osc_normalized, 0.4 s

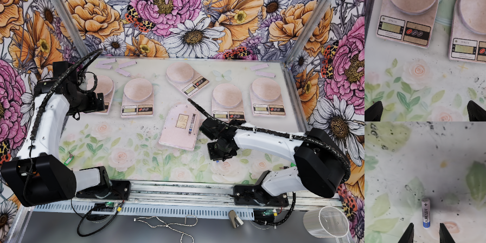R 149 -146 41, 9 1 -100, 20 -98 1, 28. L 266 362 194, 40 8 -91, 21 -98 0, 93. Camera -167 -12 842, 51 2 -86, 4 -100 0

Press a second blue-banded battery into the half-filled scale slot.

[0.016, 0.021, -0.089, -0.006, 0.000, 0.063, 0.38, 0.000, 0.000, 0.000, 0.000, 0.000, 0.000, -1.00]
